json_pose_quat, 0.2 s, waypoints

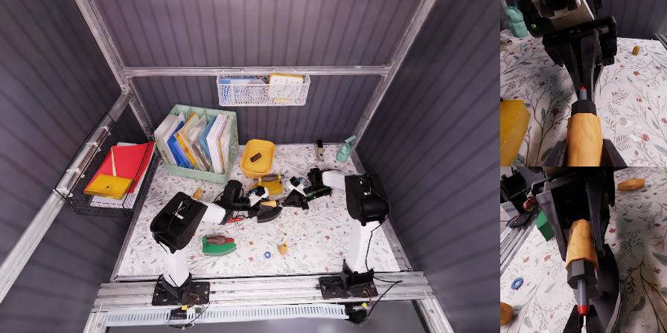R 312 -107 89, -19 92 -33, 96 9 -28, 1. L 305 -35 97, 12 -95 -30, -99 -13 2, 28. Camera -118 57 883, 63 -2 -78, -4 -100 0
{"right": {"position": [0.312, -0.107, 0.089], "rotation": [0.497, -0.606, -0.547, -0.294], "gripper": 0.001}, "left": {"position": [0.305, -0.035, 0.097], "rotation": [0.394, 0.611, -0.527, 0.440], "gripper": 0.028}}

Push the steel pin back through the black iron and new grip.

{"right": {"position": [0.310, -0.102, 0.098], "rotation": [0.506, -0.592, -0.550, -0.302], "gripper": 0.002}, "left": {"position": [0.303, -0.038, 0.098], "rotation": [0.395, 0.609, -0.530, 0.438], "gripper": 0.017}}
